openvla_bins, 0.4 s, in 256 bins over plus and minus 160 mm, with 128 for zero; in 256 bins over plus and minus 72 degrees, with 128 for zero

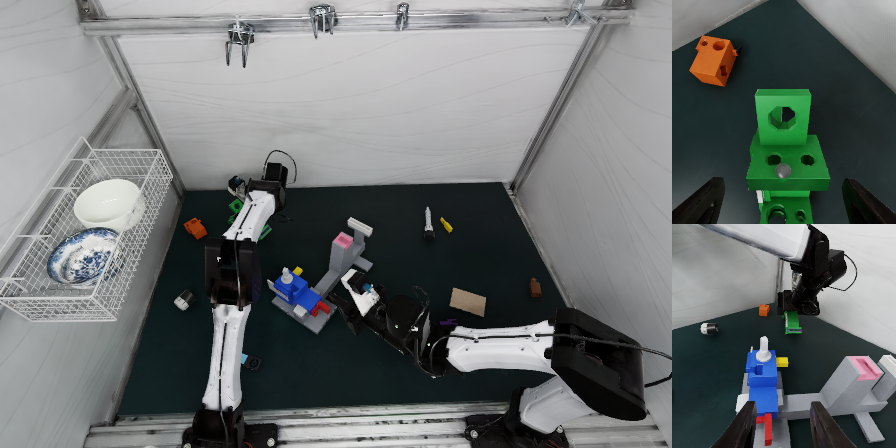R 9 145 773, -71 -42 56, 67 -63 39, 38. L -257 -25 1054, -55 18 82, 57 -63 52, 88. Camera 875, -1 -64 -77

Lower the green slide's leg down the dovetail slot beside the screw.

128 128 128 128 128 128 112 128 128 128 128 128 128 252
